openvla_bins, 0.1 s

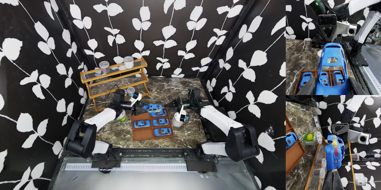R 149 75 736, -99 12 8, -14 -74 -66, 2. L 20 84 741, 99 14 3, -8 69 -72, 50. Camera 873, 1 -61 -79

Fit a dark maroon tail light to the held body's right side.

127 128 128 128 128 128 0 128 128 128 128 128 128 19
